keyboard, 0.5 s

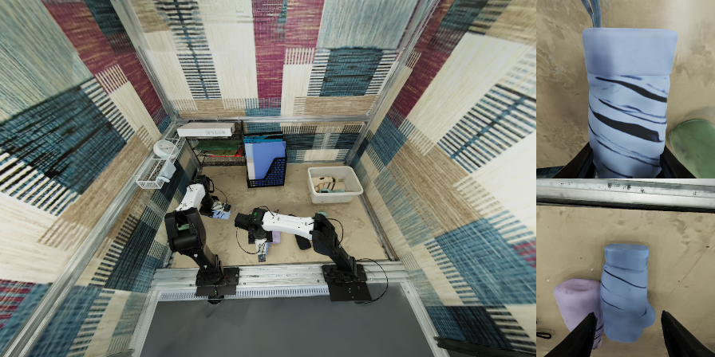R -42 811 255, 2 100 -1, -99 2 -10, 66. L -315 795 405, 0 100 -1, -16 -1 -99, 48. Camera 889, -1 78 63, 100 1 0

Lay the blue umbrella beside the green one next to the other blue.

R> d19 r21 w21 e17 j1 L> x14
